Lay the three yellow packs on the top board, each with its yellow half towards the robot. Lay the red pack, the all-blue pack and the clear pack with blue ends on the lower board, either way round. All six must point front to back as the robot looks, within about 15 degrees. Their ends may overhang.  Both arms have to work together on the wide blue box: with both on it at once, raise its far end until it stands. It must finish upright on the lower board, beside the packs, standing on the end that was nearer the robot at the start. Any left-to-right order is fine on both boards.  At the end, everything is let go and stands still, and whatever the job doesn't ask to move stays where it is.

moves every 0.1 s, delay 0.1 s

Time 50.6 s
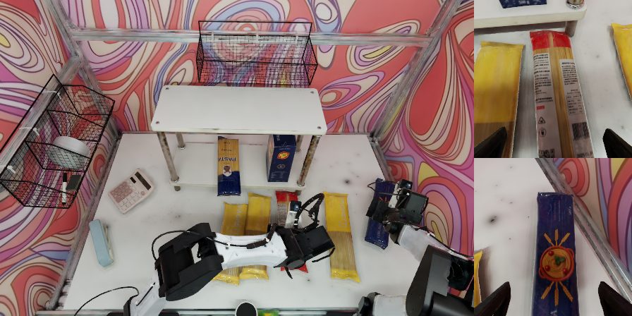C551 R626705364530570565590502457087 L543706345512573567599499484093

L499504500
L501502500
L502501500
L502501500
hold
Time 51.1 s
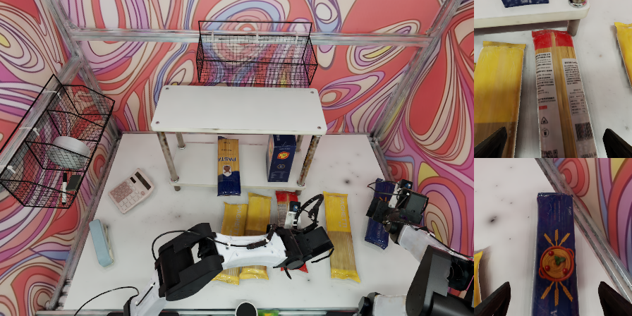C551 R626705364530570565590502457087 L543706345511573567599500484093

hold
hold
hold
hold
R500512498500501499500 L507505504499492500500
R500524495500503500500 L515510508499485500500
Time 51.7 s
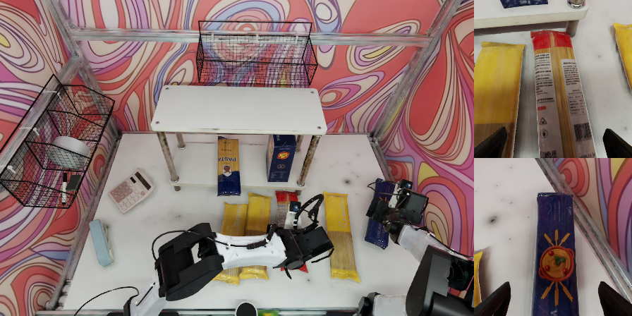C551 R626704364530570565590502457087 L543706345511573567599499484093

R500536495 L514518508499485501500
R499545495 L502532504499489503500
R500539498 L489544497498494506500
R502529501502502499500 L491546497498496505500
R502520502503502498500 L495544498499497504500
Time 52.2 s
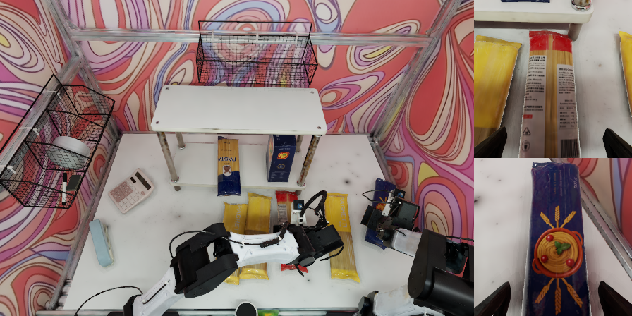C551 R625718362529572563590501457087 L547711348505573568600497496093

R502517501503502498500 L498543499499498503500
R501516499502502499500 L498538499
R500516498 L499533499
R499513497500502500460 L499531499
R497515494498501501460 L498531499
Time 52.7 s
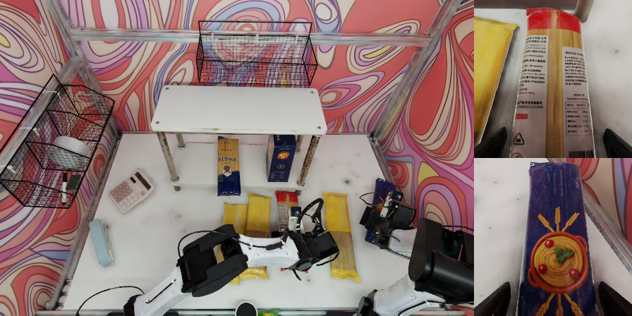C551 R627719365532567567590501456069 L547720348504573568600497496093

R495515491496501502473 L497529498
R495513490496501502480 L496527498500499503500
R495509490496501502481 L496524498499499503462
R495505490496501502481 L495524497498499504462
R493498486497501502481 L497521496497499503479
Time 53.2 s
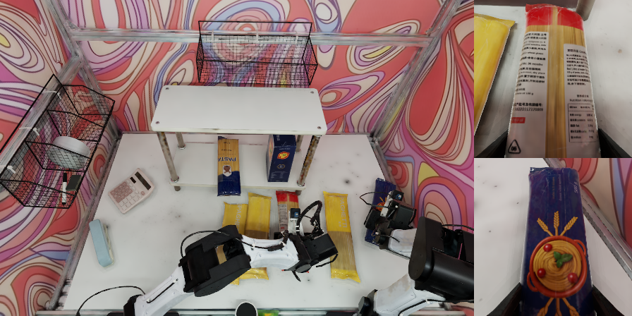C551 R627719365532567567590501456061 L547721349504572569600497497075

R491490483499501501490 L496518496497499504484
R487482475501501500490 L496512496497499504484
R485474472504501498490 L496506496497499504484
R485469469506502498490 L496493493498499503490
R487466470506503497490 L497480490499499502490
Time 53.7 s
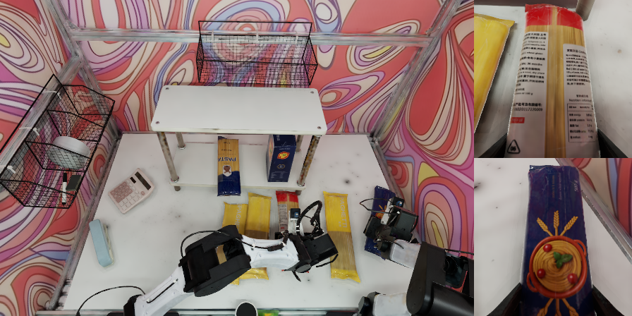C551 R622715352530571563590501456061 L547721349504572569600497497072

R486462476505506497490 L499463481
R485461481502508497490 L500448473501499500490
R478456491502509497490 L496433473504503497490
R476447500502511497490 L494420478507506492490
R471444507506510497490 L482416488509510490490
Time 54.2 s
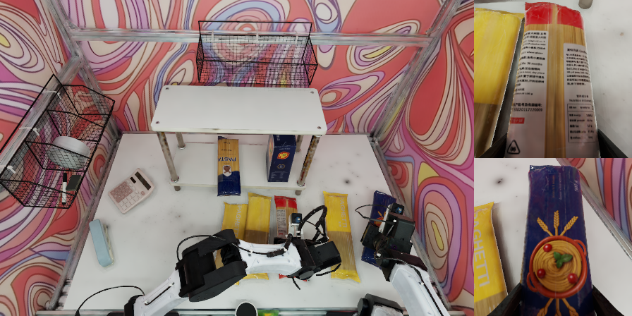C551 R612705344532572561589499455061 L544716340501575566600503494072

R468446508509510497490 L471420497510513490490
R466459500510509497490 L463432501510515492490
R465469495510509498490 L463440503510516493490
R466475492510507498490 L459447507509513493490
R466475492512506498490 L457449508509511493490
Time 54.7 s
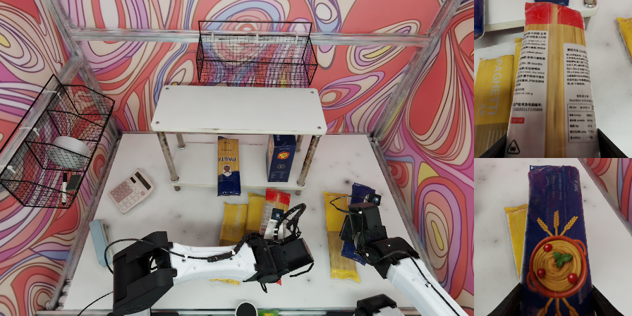C551 R591694343528573562592498461061 L525696334515573567597502477072

R464474494513504499490 L454453507509508493490
R460475495514502499490 L452456506509505493490
R454476496514499501490 L452462506508503492490
R448477498515497502490 L450467505507502493490
R440478499514493503490 L448475505506502493490
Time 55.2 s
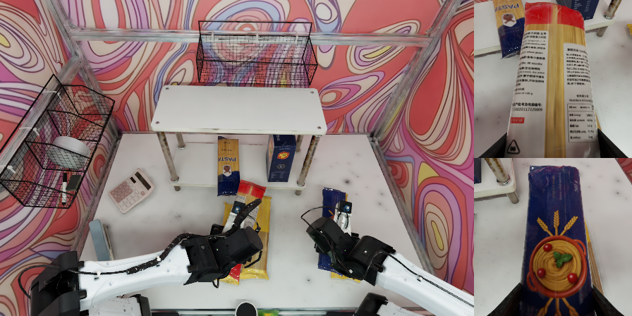C551 R566692335515573566597500478061 L497685334521569569595502470072

R433478501514491503490 L448480504505502494490
R429478506514489503490 L449487506505501494490
R426478510515488503490 L451490508504501494490
R429479516515488503490 L457494510504500495490
R431479518515488503490 L462496511504500496490
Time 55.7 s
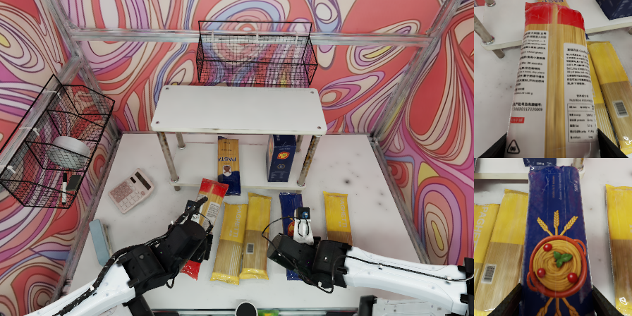C551 R538692331499573568600502500061 L468687335516570570597500477072

R442479520514490502490 L474495511504502497490
R449479519513491502490 L482493512505503496490
R462479517512493501490 L492488513507503496490
R470481514511495501490 L498483515509503495490
R480482511510498502490 L506478516510503495490
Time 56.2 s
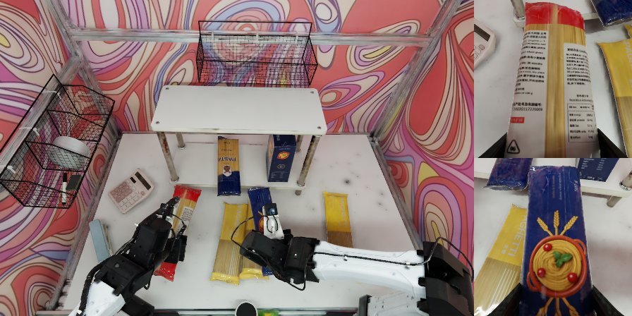C551 R523691335491570570599500513061 L454694334509574566599503483072

R485483509510500503490 L511475516511504494490
R489484508509501503490 L512474517511503494490
R490483508509501504490 L512474517511502493490
R490483508509501504490 L512474517511502493490
R490483508509502504490 L511474517511502493490
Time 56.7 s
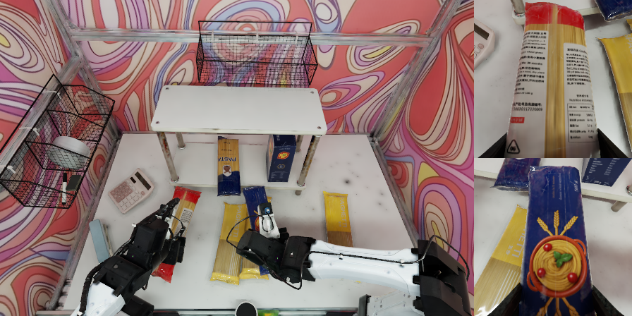C551 R521691336490570571599499516061 L454694334510575566598503481072

R492484508509502504490 L511474517511501493490
R495486508508503503490 L509474517511501494490
R501490507507503501490 L508475516511500495490
R504493506505503499490 L507477514509500496490
R504496504503502499490 L505482511507500497490
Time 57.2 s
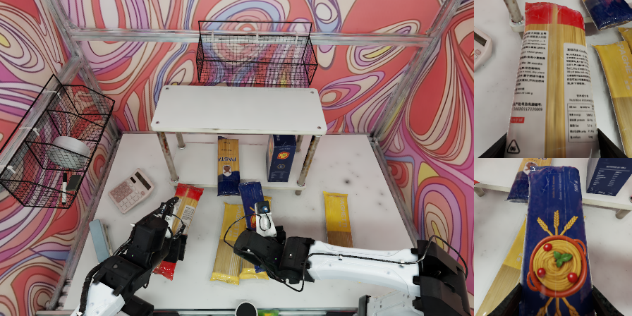C551 R518688337487565574599502516061 L456692336514572568598501480072

R503498502 L502488508505499498490
L501496503
hold
L499502499
L498502499
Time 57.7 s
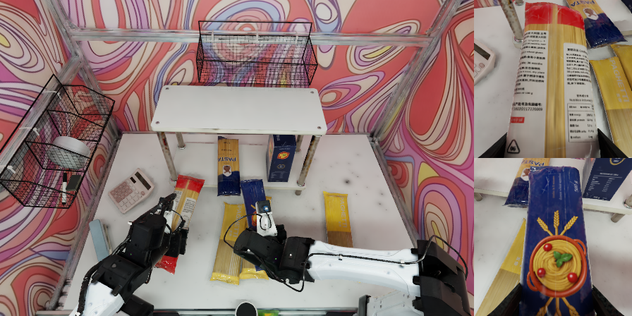C551 R518687338488564576599501514061 L457688338515567573598500480072

R494500509499498501490 L503497511502500499490
R487499518499497503490 L509492523505501497490
R485501539498497503490 L511492539505500497490
R486504555497498503490 L513493550504500498490
R487508566496499502490 L512493559504499498490
R487509568495498501490 L511493562504499499490
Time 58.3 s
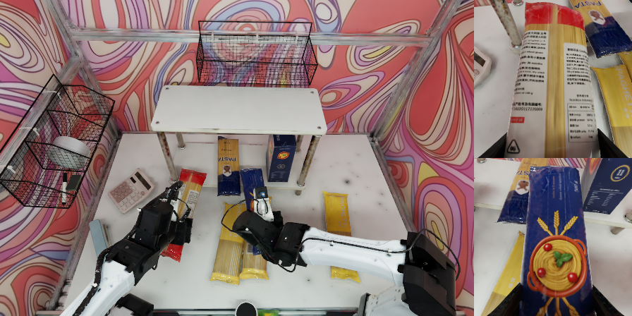C551 R518688354493563577600499510061 L459691351513570570598500482072

R483510567494498502490 L511491565505499498490
R482509567494498504490 L511493567504498498490
R482510567494499505490 L511497567502497499490
R484511567493500505490 L510501565501497499490
R485515565494501505490 L507505564500496499490
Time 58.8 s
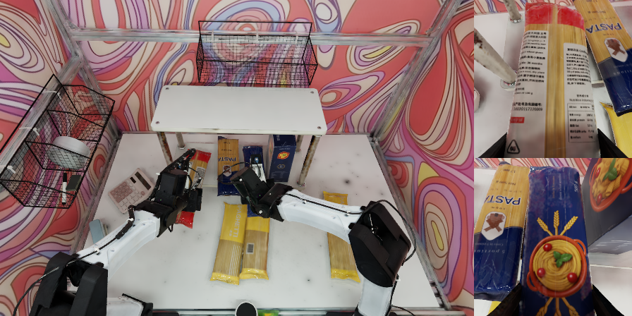C551 R516692384501566575600496502061 L463693377509571570599501487072

R487519562494502505490 L504508562499494500490
R489522547494501505490 L503512561498493499490
R490523534494499505490 L504515559498493499490
R492524517494497505490 L501516545499494499490
R492523508494497505490 L498517531499495499490
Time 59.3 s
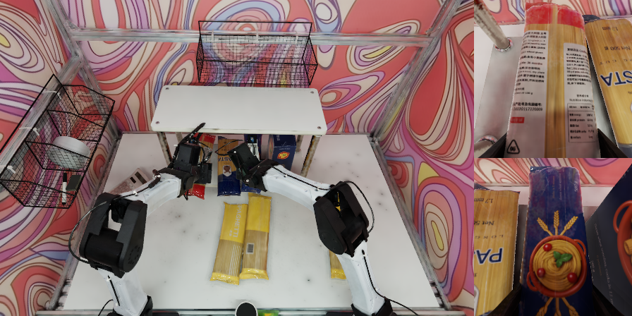C551 R515699404507568573600496494061 L467698401505572569600500492072

R491515503495496505490 L496519514498496500490
R490507502497496506490 L495519508497497500490
R491505501497496506514 L495512504498497500490
R492505500497496506514 L496506502
R492505500497496506511 L495505498498498501515
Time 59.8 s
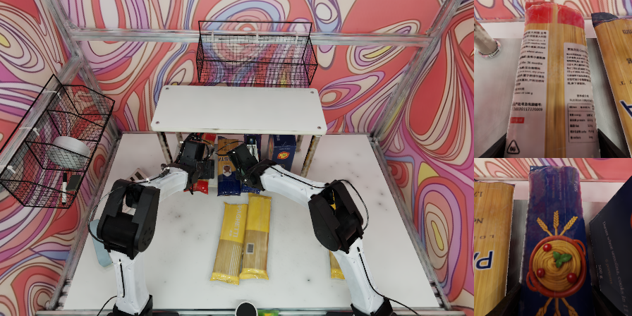C551 R514701406507568573600496494068 L467705408504573568600499495072

R495511496494496504500 L494504497498499501515
R496509485492495503500 L494504497498499501512
R495504476492495502500 L494515488493499502500
R495491456492496502500 L492520474489500503500
R497477439493497502500 L493515467488500503500
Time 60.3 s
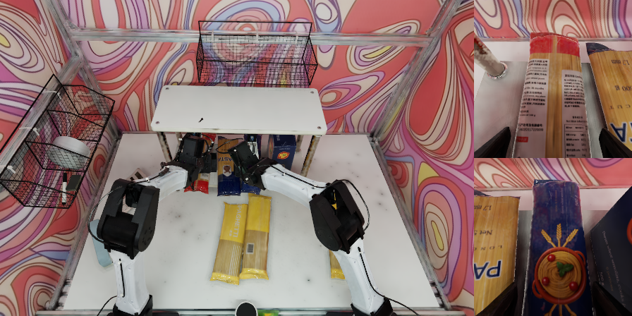C551 R514700407505567574600499494074 L467699412504567574600498497086

R495475418493500502500 L493503453489500502500
R497480407493503500500 L494488443491500502500
R497501404492507499500 L496478434493504502500
R498521405490509497500 L501476431494508502500
R492537410490510496508 L504483427494514502500
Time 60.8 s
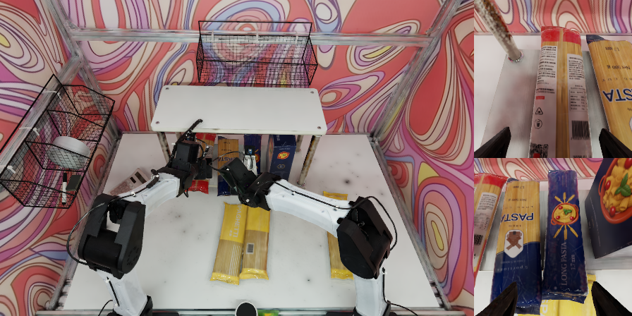C551 R508687378501567574600504495074 L465691399504567574600498497086

R488544414491510496508 L504491425493518502500
R480548422493508498509 L500496425493521502500
R475557429494506499505 L498497426493524502500
R486568448493505496507 L490496430494523501500
R497569464494505494505 L484496433494521501500
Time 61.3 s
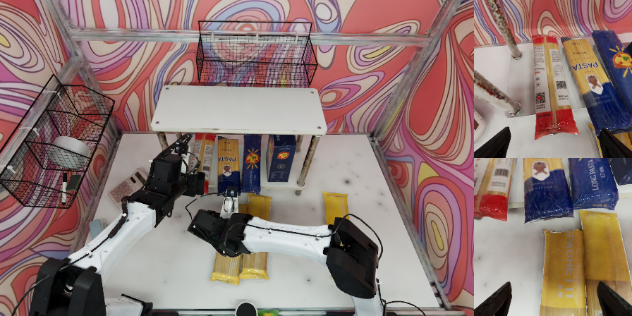C551 R492700346499571570599509492087 L463674374519559578597498478086

R511560481495505492500 L481496435495519500505
R519555489496505491500 L483497436495518499505
R520548491496503490500 L483499439496516499500
R518543492497502491500 L485500443496514499500
R517538493497501492500 L489506452495512499500
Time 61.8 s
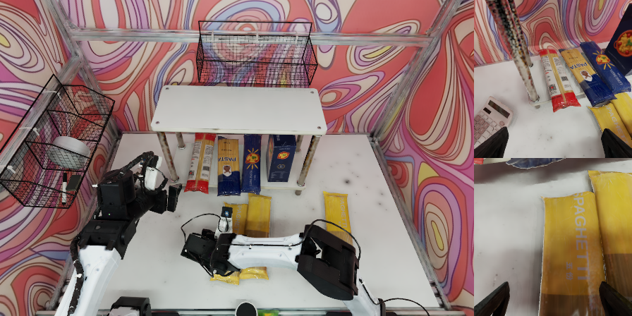C551 R491713343502572569599508488089 L450659358526549583595501470090

R518535493497501491500 L493509460494511498500
R506529493497501494500 L499513471493509498500
R493528492496500498500 L502512478493507498500
R481525492496499501500 L508511484493508498500
R470522491494498505500 L510511487493507497500
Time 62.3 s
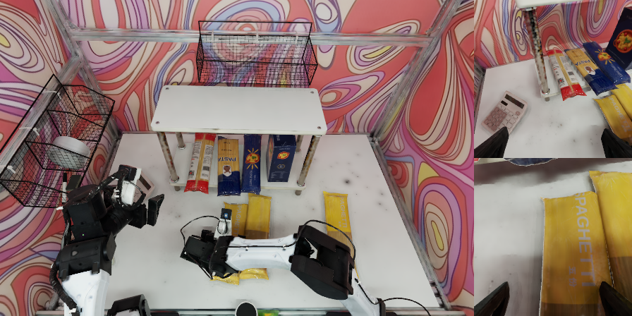C551 R490715345503569572599509487090 L442656349526546585595505469090

R472524488493498504500 L510512490493506497500
R479526485491497501500 L510513490493506497500
R500525483490498493500 L510513491493506497500
R517522483489499487500 L510513491493505497500
R529512481489500483500 L508511492494504497500
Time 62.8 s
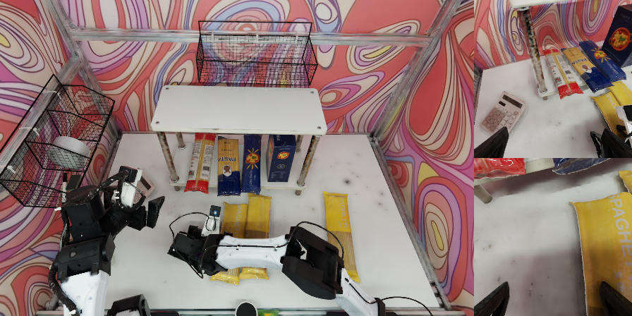C551 R480712346496567574598518488090 L443656347528547584594504466090

R535502480490500481500 L506508494495503497500
R533494478491500484500 L503506496496502498500
R528485476492500488500 L502504498
R522482476493500492500
R518484476494500493500
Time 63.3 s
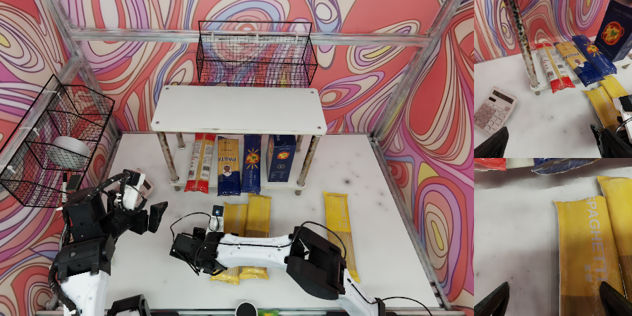C551 R486710344505571571599507487090 L445658345532550580593500462090

R516494480494500493500 L499498501
R516502484494500493500 L499498501
R516506486494500493500
R515506487494500493500
R515506487495500493500
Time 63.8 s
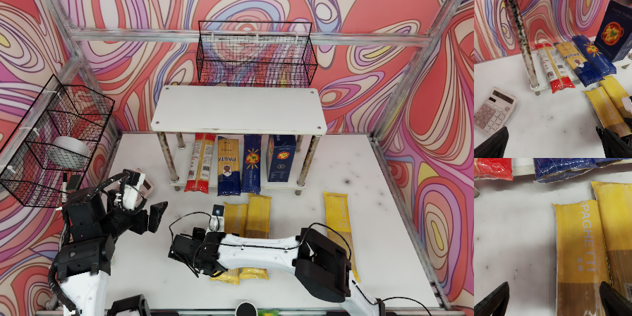C551 R486706341505571570599507487090 L445658345532550580593500462090

R515505487495500493500
R513505488495499494500
R511505491495499495500
R509505494497500496500
R505504497498500497500
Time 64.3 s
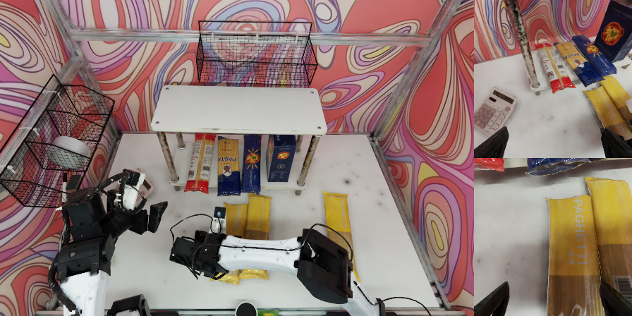C551 R489706339508573568599502487090 L445658345532550580593500463090

R503503499
R501503500
R500502500
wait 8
R503503500500501500500
R507506500500502500500
R511510499
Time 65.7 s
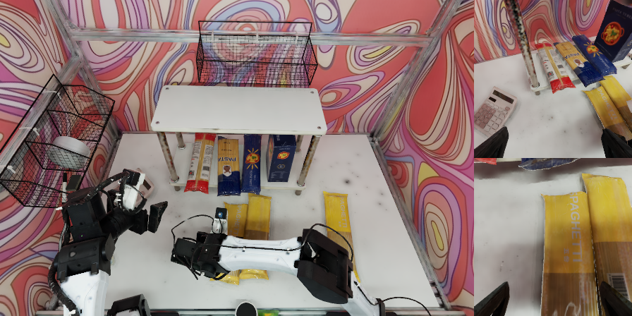C551 R491707338509574567599500487090 L445658345532550580593500463090

R512511499
R508510501501501503500
R503507502501501504500
R498506503502501505500
R496507504502501505500
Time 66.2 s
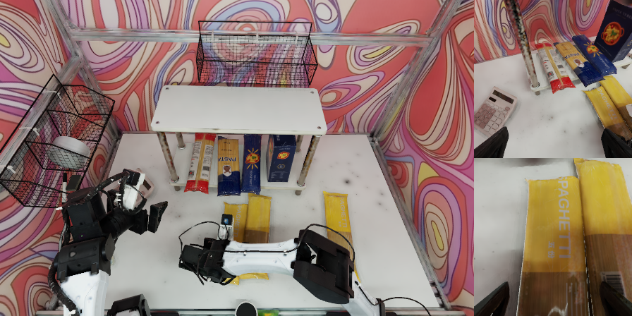C551 R495714337512574566599497486090 L445658345532550580593500463090

R497510504501501504500
R498512503501501503500
R498516502500501501500
R500521500498501500500
R502526498497501499500
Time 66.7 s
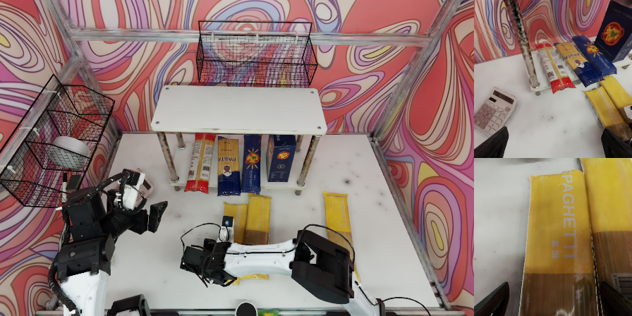C551 R494717337509574567599501486090 L445658345532550580593500463090

R504531496495501498500
R501528496495501499500
R496522497495501501500
R484517498496501506500
R472513499497500510500
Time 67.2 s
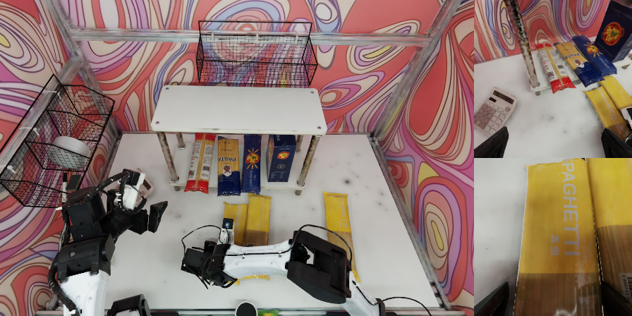C551 R495720337509575566599500486090 L445658345532550580593500463090

R470511501498500510500
R468508502499500510500
R478509501499501507471
R488511500499501503471
R494511500499501501481
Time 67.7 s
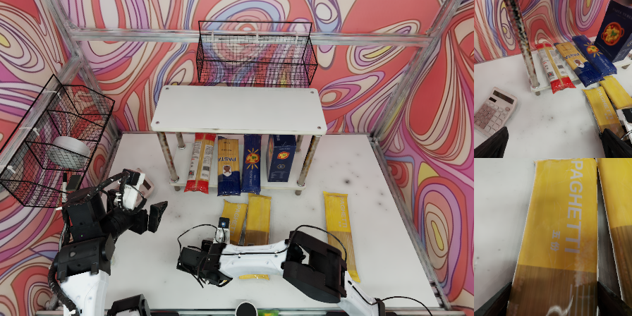C551 R491720337508575566599502486077 L445658345532550580593500463090

R497511501499501500484
R499509501500501499484
R501507502500501498484
R501507502
R501508502
R501508502
R501508502
R501508502
R501508503
R501507502
R501507502
R501507502
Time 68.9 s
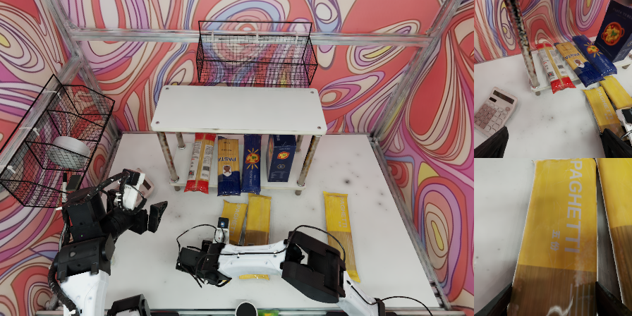C551 R491720337509575566599501486077 L444658345532550580593500463090

R501507502
R501505502500501499518
R501502502501501499518
R502501504501504500514
R502495506501507500500
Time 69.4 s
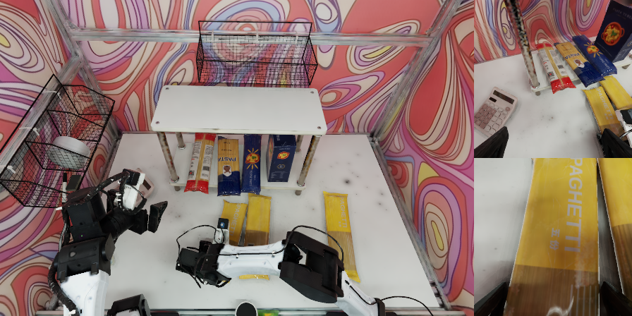C551 R491722337510575566599500486093 L444658345532550580593500463090

R502498507501509500500
R504502507501510499500
R505507506501508500500
R505511506502506500500
R505513505501503500500
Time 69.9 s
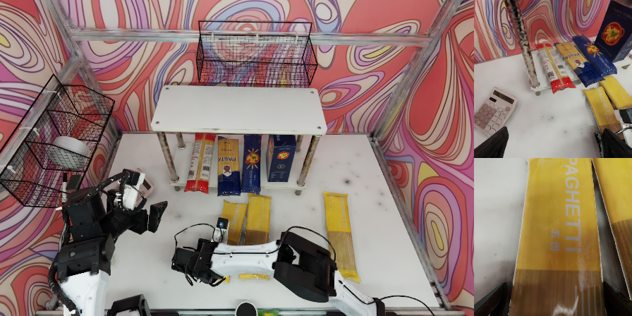C551 R490722338514574565598501478093 L444658345532550580593500463090

R505515505
R505515503499502500468
R505515503499502500468
R505513502498502500479
R506510502498502500480
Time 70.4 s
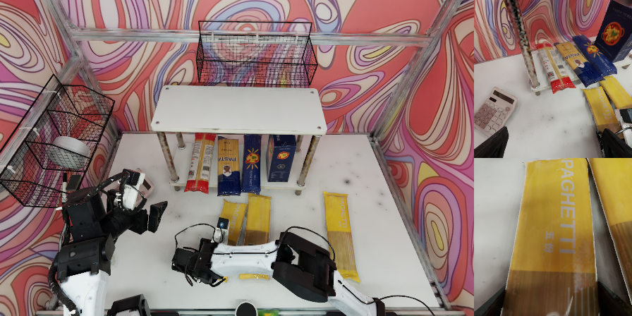C551 R491722339515573567597501477082 L444658345532550580593500463090

R506506502498502500480
R506502502498502500480
R506502502
R506503502
R506503502
R506503502
R506503502
R506503502
R506503502
R506503502
R504491496499502500490
R502479491501502501490
R497463479
R493446468503501502490
R490432470505493504490
R490423477510485505490
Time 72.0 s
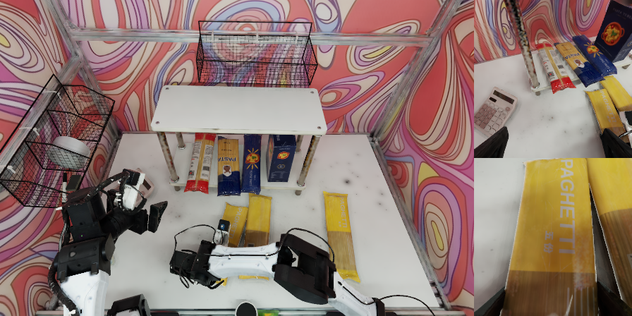C551 R490719331517576563597499475081 L444658345532550580593500463090

R496418492511474508490 L510500497500506500500
R498416504511465509490 L521500495500513499500
R495419511511457511490 L537499492500524499500
R487423514510451513490 L552498489500533499500
R486429514511447513490 L563499485500540499500
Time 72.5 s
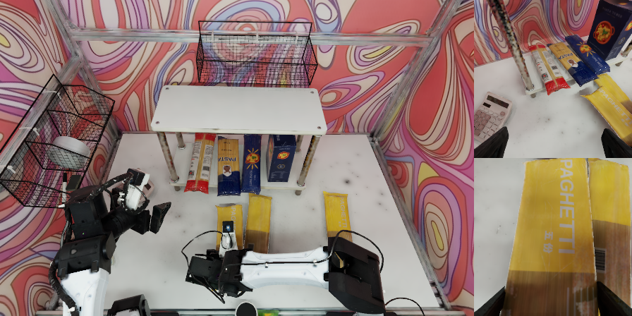C551 R497704326494578563600501508081 L449658345540550577588501453090

R487431512512444513490 L567500482499543499500
R491434510513442513490 L567500479499544499500
R492434509514440514490 L565499478499545499500
R493436508514440515490 L563499481501544499500
R494438506515440517490 L561498484502543499500
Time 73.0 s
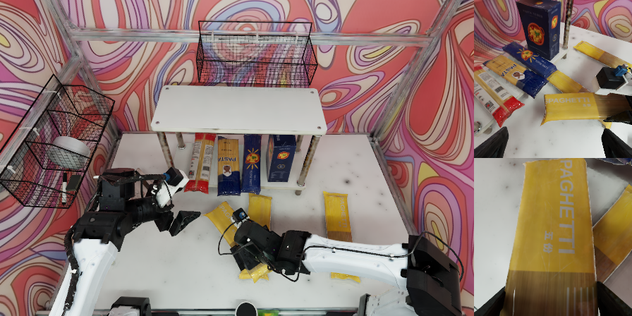C551 R508698330461582542578505563080 L473658343572552546553501415090

R496441505515441518490 L559505487503537500500
R501445504514441517490 L556512489502531500500
R505450505514445516490 L545521487500522499500
R506452507514448516490 L534523487499514498500
R498452509515454517490 L523519487498508497500
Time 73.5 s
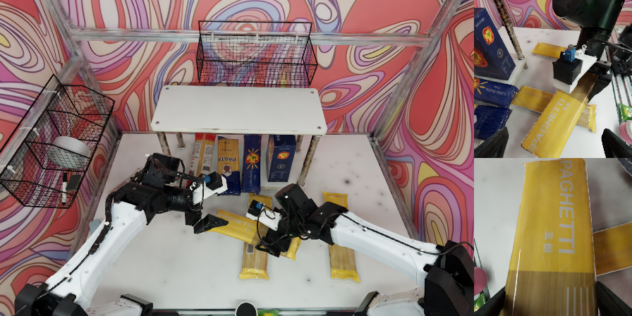C551 R521694334444582511535512593080 L494663341583554515515504401090

R493456510514459517490 L516520485495505498500
R489461507513467516490 L509515489495503499500
R487463506512473515490 L506511491495502499500
R484464502511480515490 L503509492495502500500
R481464501510485515490 L503510491494502500500
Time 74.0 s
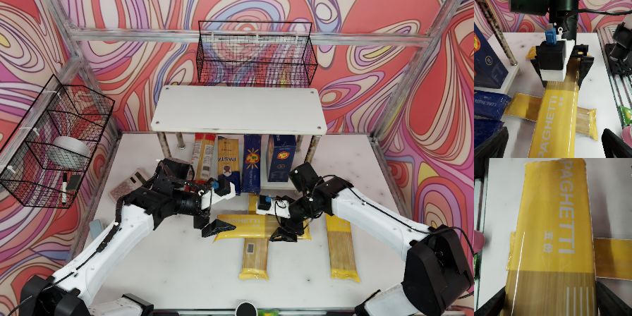C551 R527691339441581495504509599080 L499666340585552513511506401090

R480464500509488516490 L502511490494502500500
R479464501508491516490 L502510489494502500500
R479464502507492516490 L502508490495502500500
R479465502507492516490 L502504493496502500500
R480467502506493515490 L501502495497501499500
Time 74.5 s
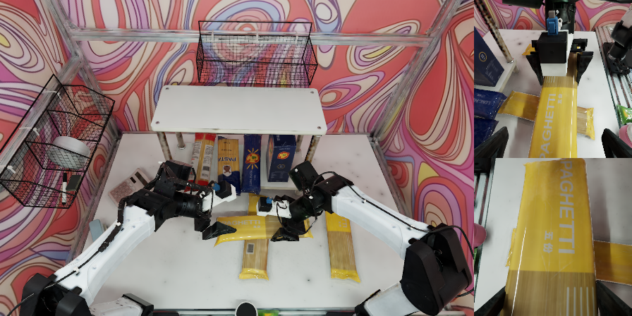C551 R527690339440580493498506600080 L499668339584552511511503401090

R484473499505494513490 L500501496
R489481497503496509490 L500501496
R493487497501498507490 L500500498
R495492498500499504490
R497496500
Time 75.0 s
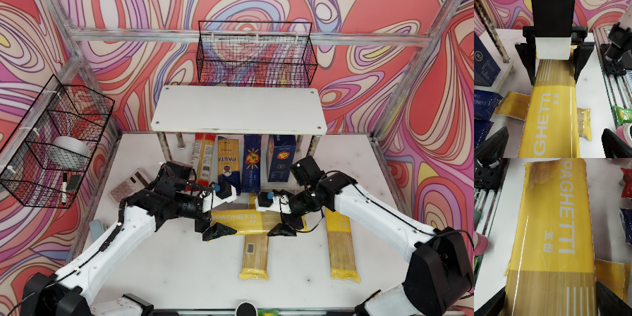C551 R523683340432573494492501600080 L500668338585552509510501400090

hold
hold
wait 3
L503506502500502501500
L507513504500504502500
L509525505500504502500
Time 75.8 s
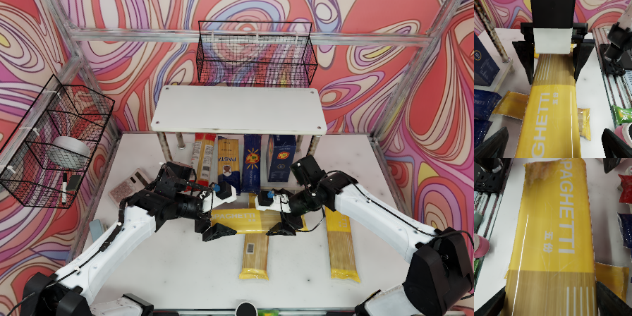C551 R522682340431572494492501600080 L500670338585553507509499400090

L510533507501503501500
L507534507504501500500
L506531509506501499500
L504524509506500499500
L503522507504500500500
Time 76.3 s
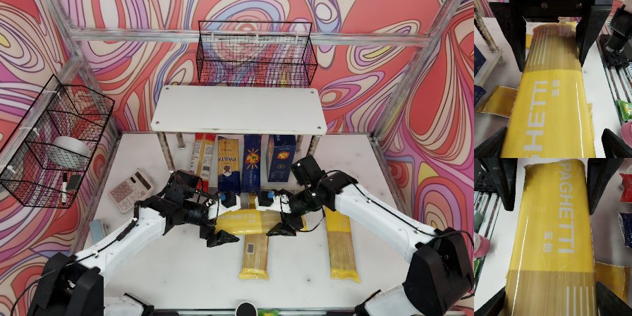C551 R522682340431573493492502600080 L502682338584554504507498400090

L502515506503500500500
L502508506503500500500
L503501506503500500469
L502497506503500500469
L503491503504502499479
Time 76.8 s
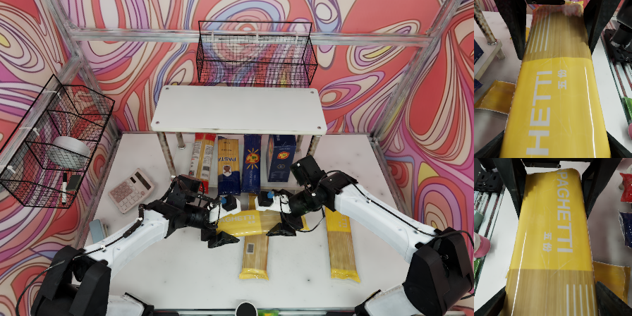C551 R522682340432573493492502600080 L502687339584555505508497400081

L503488503504502499481
L503486503504502499481
L503484503504502499481
L503484503504502498490
L504485503504502498490
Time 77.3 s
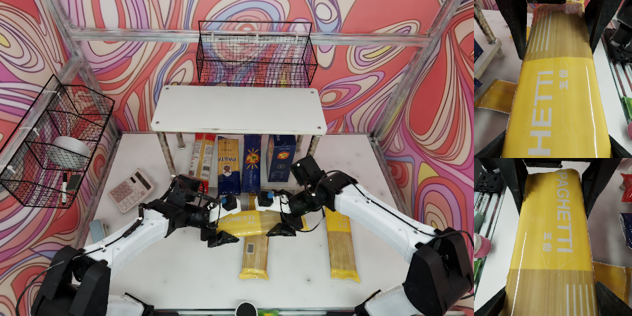C551 R522682339431572493492502600080 L501687338583555505508496400080

R500501502 L504485504505502498490
L504485504505502498490
R500501502 L504485504505502497490
R501501502 L504485503504502497490
R501501501 L504486503504502497490
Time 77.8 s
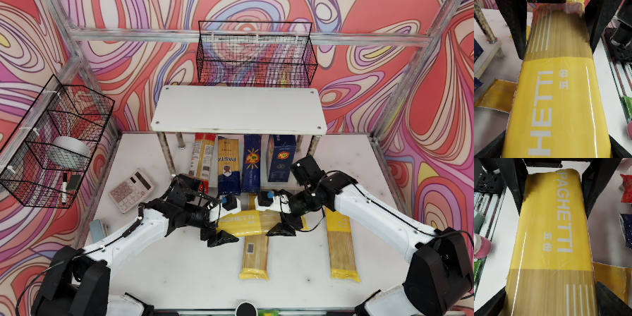C551 R522682340431572493492502600080 L501686339583556505508497400080

R501502501 L504487503504502497490
R501502500 L505488502504502496490
R502503500 L505488502504502496490
R502503500 L505488502504502496490
R502503500501500499515 L505489502503501496490
